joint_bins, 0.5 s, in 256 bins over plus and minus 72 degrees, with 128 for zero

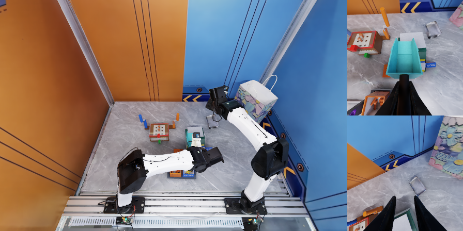R joints 22 104 98 -39 23 39, 483 -180 262, 76 -12 -64, -34 -91 -23, 35. L joints -71 108 87 -50 -43 -63, 241 -50 157, 72 1 -69, -1 -100 -3, 18. Camera -124 54 879, 64 1 -76, 1 -100 0

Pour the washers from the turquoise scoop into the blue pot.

128 128 128 128 128 128 99 139 148 132 160 119 144 0
